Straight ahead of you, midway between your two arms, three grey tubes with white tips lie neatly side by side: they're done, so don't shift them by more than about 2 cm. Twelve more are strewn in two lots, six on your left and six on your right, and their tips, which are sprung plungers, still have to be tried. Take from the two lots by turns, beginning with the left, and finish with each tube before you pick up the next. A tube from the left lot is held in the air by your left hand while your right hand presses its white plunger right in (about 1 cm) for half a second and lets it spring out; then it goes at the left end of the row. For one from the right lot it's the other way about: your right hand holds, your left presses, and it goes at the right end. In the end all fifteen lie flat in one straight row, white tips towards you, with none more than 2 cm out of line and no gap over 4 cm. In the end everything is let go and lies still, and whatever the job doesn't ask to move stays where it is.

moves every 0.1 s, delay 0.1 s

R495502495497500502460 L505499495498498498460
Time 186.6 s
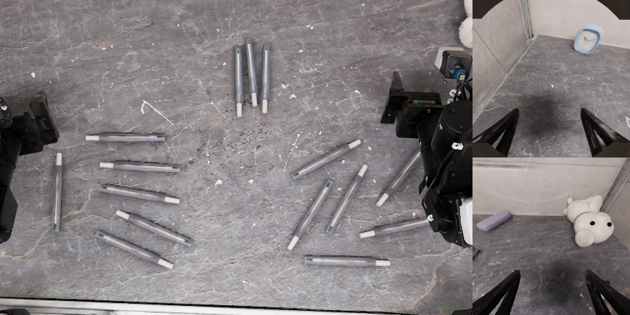C571 R576680348506534594600496496094 L415688339486549586598496519094

R490504491495500503460 L510498490496497495460
R476507478487502508460 L524494476490492489460
R463508467482504512460 L534492464485486484481
R452507454474507516460 L545497449477479479490
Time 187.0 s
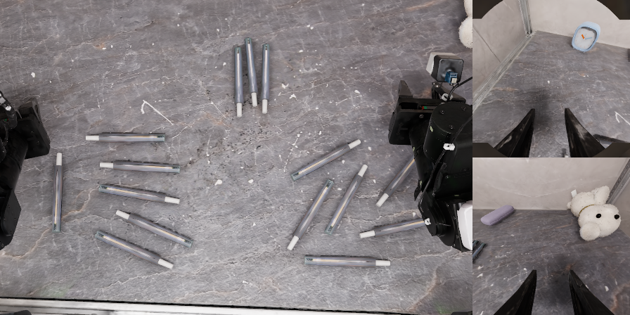C571 R570682344503541591600499498037 L421686335487553584598492520041

R450508448468511518472 L547505439470472476500
R451511441463515517489 L546513429465465477500
R455515435459517515500 L542518421462459480500
R459517431457519513500 L537518416462455485500
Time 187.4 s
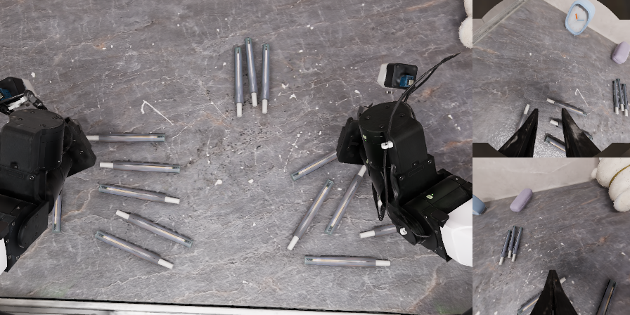C571 R550681334492559580599517497000 L440681325491570571591477534036

R461517431457521511500 L534515416463451489500
R468516437461519508500 L528511420466451494500
R475513445466517506500 L525506425470452497500
R489509460475514503500 L516507439476460500500
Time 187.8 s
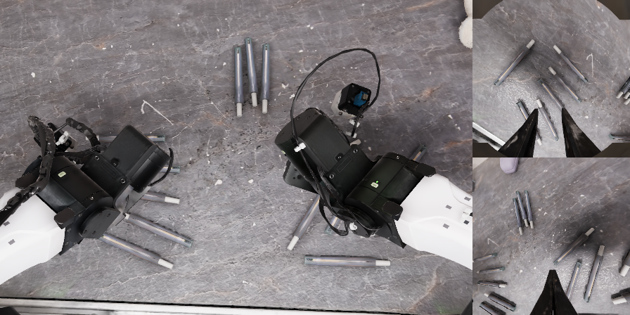C571 R529684315488585551593528475000 L460685302485593533568485572036

R495505473483511501500 L509509450481467502500
R501502484490507500500 L499513466487477503500
R501499490495504500500 L495514478492485503500
R500498494497502499500 L493510487495492503500
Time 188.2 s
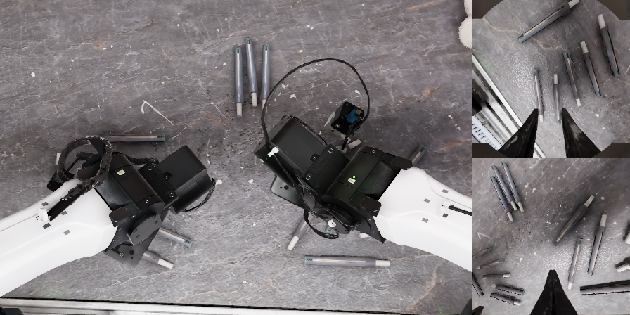C571 R527686307490592538589525462000 L465689291480597513545497589036

R500497496 L492508489496496504500
R499497497 L494504491497498503500
R499496498 L494502492497498503500
R499497498 L493502492497499504500
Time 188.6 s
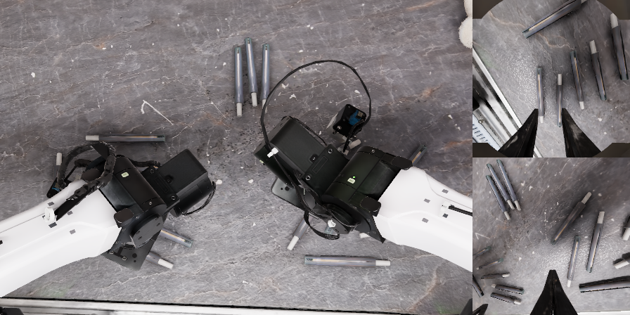C571 R527686307490593536588525460000 L465691290480597511541498591036

L493501492497499504500
L493501492496499504500
L493501493497499504500
L494500495497500503500
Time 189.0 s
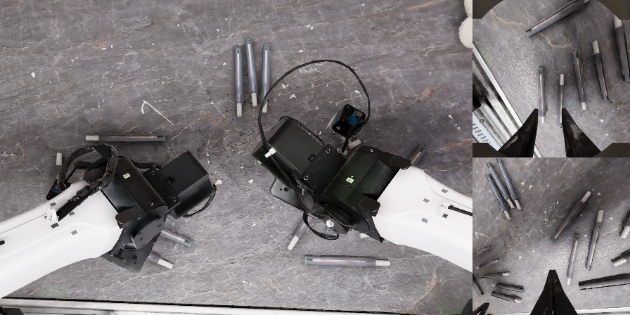C571 R527685306491593536589524460000 L464691289479597510540500592036

L496500497
L498500499
hold
hold
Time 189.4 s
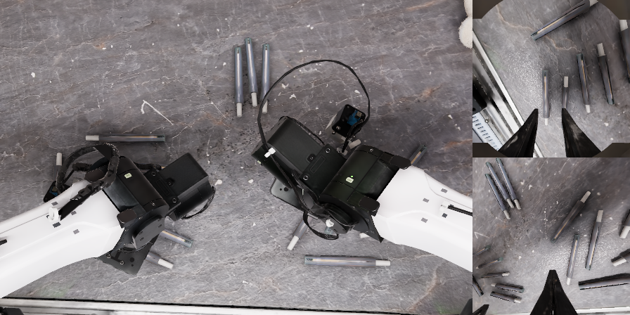C571 R527685306491593535589524460000 L463691288476597508540502592036

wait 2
L503498498500502499500
L505497496500503500500
L507496492500506500500
L510495489499508500500
L508501492500506499500
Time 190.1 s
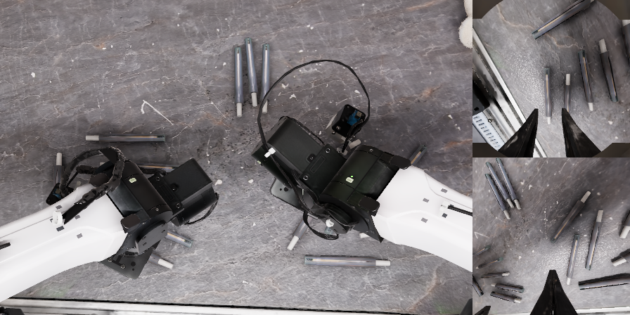C571 R527685306491593535589524460000 L464691286476597508542503591036

L506506496500503499500
L503509499
L504510501
L505507502
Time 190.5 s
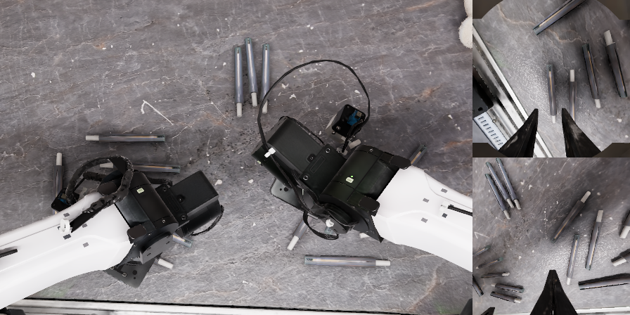C571 R527685306491593535589524460000 L464692284475596507546505589036

L506504503502501497500
L506502502502501497500
L505501502
L505501502
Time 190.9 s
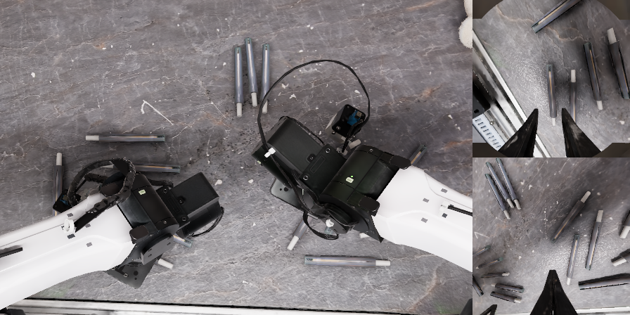C571 R527685306491593535589524460000 L465694284475597507546505589036

L504500502
L504500502
L503500501
L502499501
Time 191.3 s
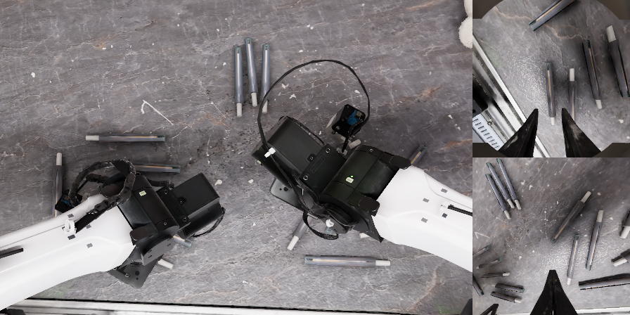C571 R527685306491593536589524460000 L465694284476597508547504588036

hold
hold
hold
R500503501 L495506502500499500500
R500506501 L490513504500498500500
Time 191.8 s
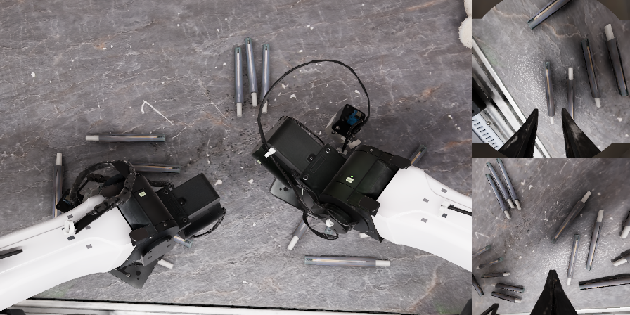C571 R527685306491593536589524460000 L466694284477597509547503588036

R500513500 L481518507501496500500
R501521499 L476520512502493499500
R504523498 L482517513503495498500
R505521497 L490514512504497498500
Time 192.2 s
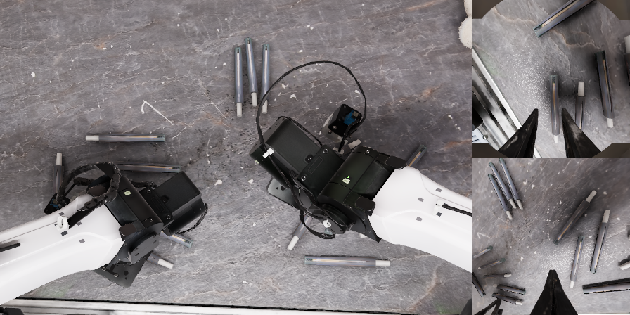C571 R525687307489592537588526461000 L460699284476597506544505590036

R504514498 L498511511504500498500
R504509498 L500510509503500499500
R505508497 L500506508
R506508497 L499504506
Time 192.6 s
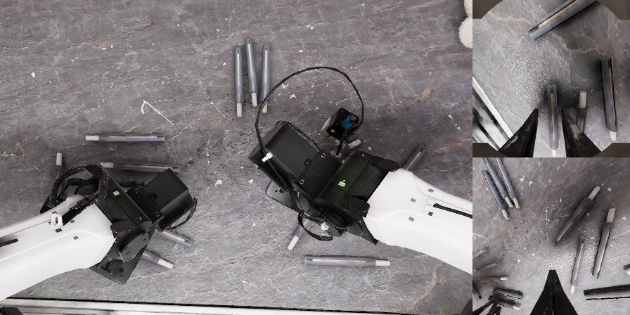C571 R525690307489592537588526461000 L458703286479597508543502590036

R506509496 L497504504
R507509496 L496503503
R506508496 L495503502500498503500
R504504498 L495502502
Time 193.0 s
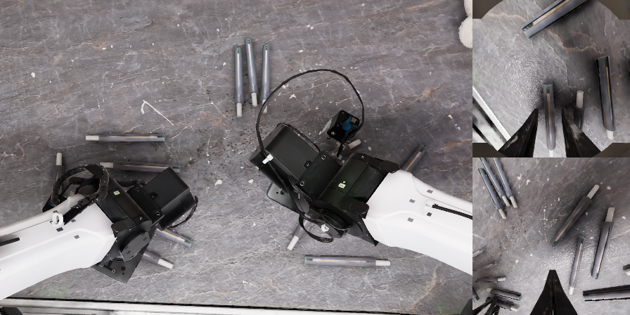C571 R526691307490593537588525461000 L459703287480597509543501590036

R502501500 L497501502
R501500500 L498500502
hold
hold
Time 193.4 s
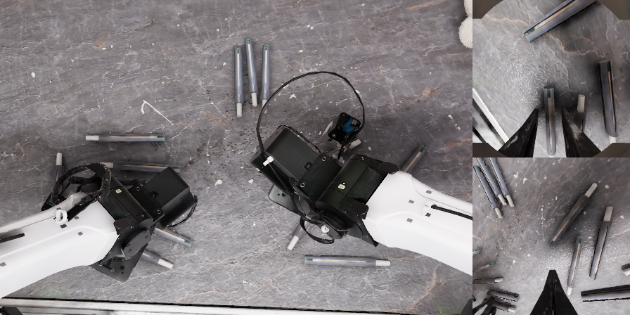C571 R526692306491593536589524460000 L458704287477597508542502591036

L501500500500500500464
L501500500500500500464
L501500500500500499486
L501500500500500499488
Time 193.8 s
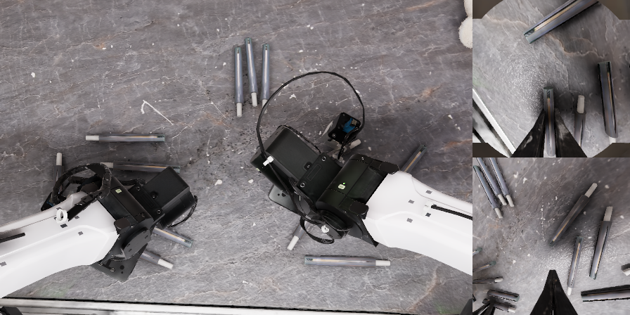C571 R526692306491593536589524460000 L458704287477597509542502591013

L501500500500500499488
L501499500500500500488
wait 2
L500492500
L500484500
L502466504
L504450508
R500500500 L508453522500502500490
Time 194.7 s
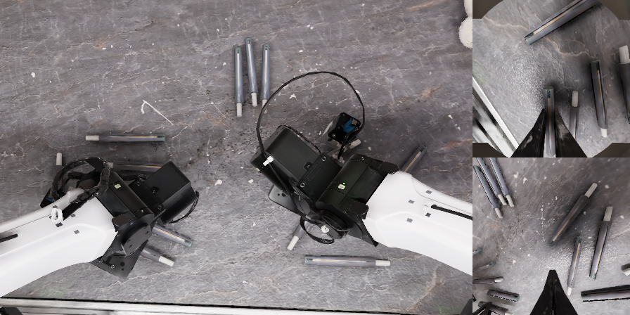C571 R526692306491593536589524460000 L459699289478597510542501591013

L509464531498504502490
R492500505504502502500 L513483545496507503490
R485500509508504504500 L519495557495510504490
R466500520518508509500 L524500567496512503490
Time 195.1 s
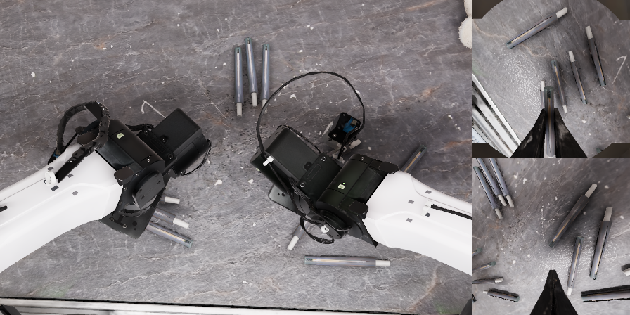C571 R526692306491593536589524460000 L465688300480597512542498591013

R450498529526511514500 L527499571498513502490
R442495536530513517500 L526498565499513502490
R441490541532515520500 L522498558498512502490
R452485537527513519500 L514499539497510503490
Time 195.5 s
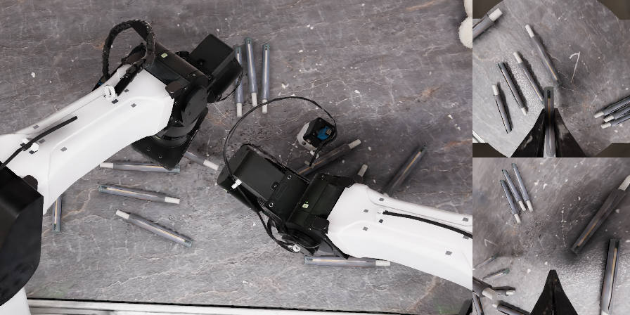C571 R516695311489585552585535460000 L476689324481597512548499587013

R460479531522510518500 L507500526497508503490
R471475522516506515500 L500500508497506504490
R479478515511504512500 L498500501497505503490
R484483509507502508500 L497500498498503503490
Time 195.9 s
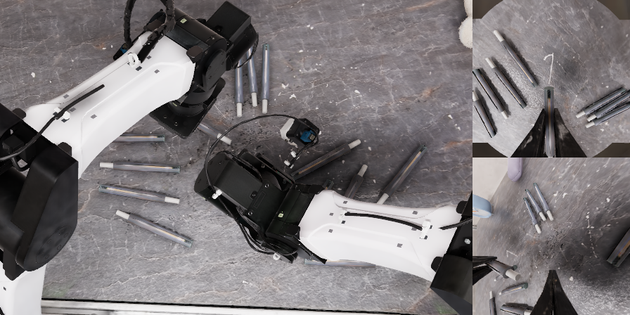C571 R508696319487572569577551461000 L481689335481597513554499584013

R487487507505501506500 L498501499498503502490
R488489505504501505500 L498501500499502502490
R488490504504500504500 L499500501
R490492503503500504500
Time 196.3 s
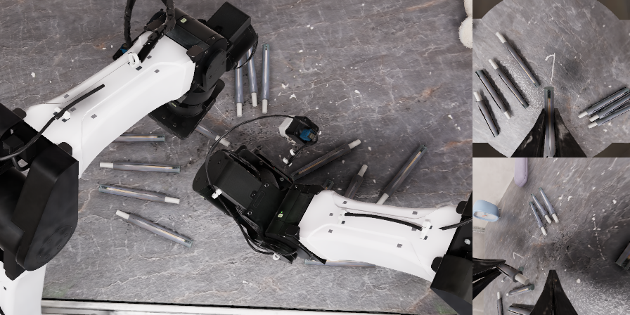C571 R506694321485568572574556462000 L481689335480597512555501583013

R494495502
R498498502
hold
hold
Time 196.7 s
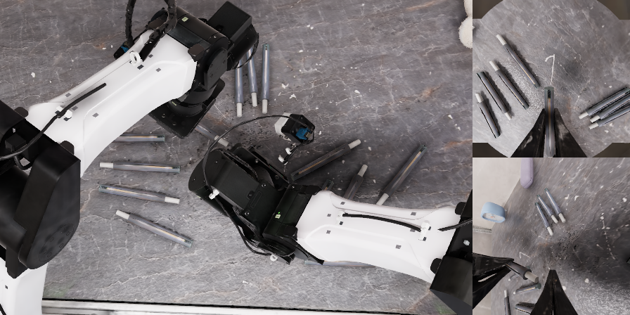C571 R504692321483566574572559464000 L480689335479597512556502583013

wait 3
R497501502
R493501504
R484500508
R478500512
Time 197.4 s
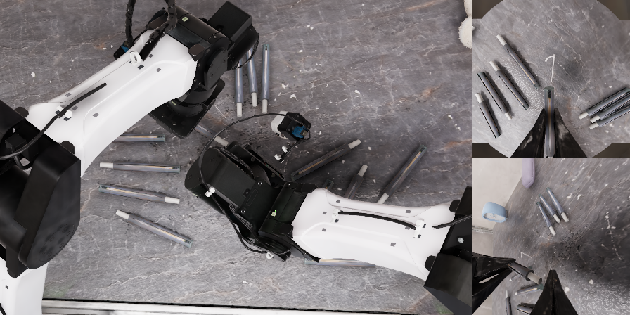C571 R502692323483565574572560464000 L480689335479597512556502583013

R480501510
R485501508 L502501499
R492499504 L504502498
R495497503 L506501497498501497490
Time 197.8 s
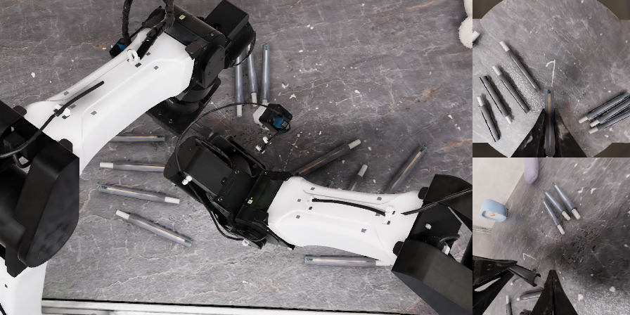C571 R496693326485566574573558463000 L478688336476596514556502583013

R496497502 L506501497498501497490
R496496502 L506501497499501497490
R495496502 L505501497
R495496502 L504501498
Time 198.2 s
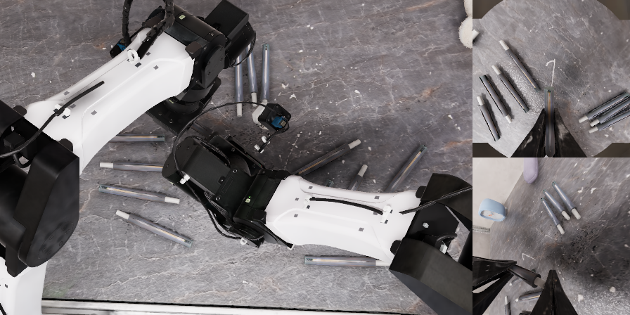C571 R496693326485566573573557463000 L479688336477596513556502583013

R495496502 L503501498
R495496502 L503500499
R495496501 L503500498
R495496501 L502501498
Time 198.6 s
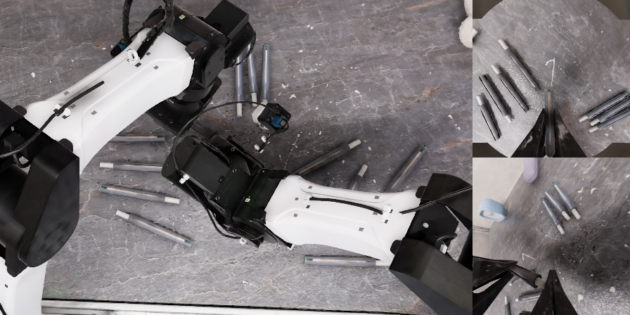C571 R496693326485566573573557463000 L479688336478597513556502583013

R495496501 L502500498
R495496501 L502500498
R495495501 L502499499
R495494502 L502498499
